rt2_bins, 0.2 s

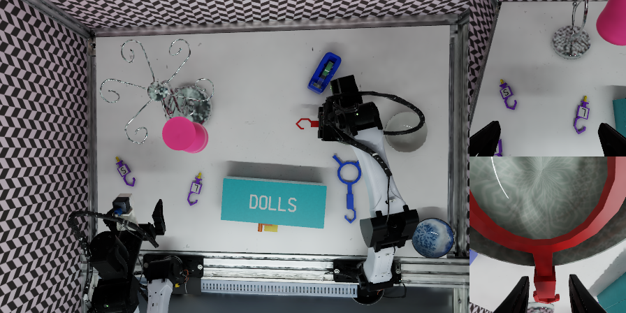R 445 -158 68, -1 25 -97, -100 2 2, 40. L 234 326 219, 70 0 -71, 0 -100 0, 93. Camera 377 -4 1071, -2 10 -99, -1 -100 -10

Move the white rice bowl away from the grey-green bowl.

0 133 117 145 123 115 124 145 128 128 128 128 128 128 0
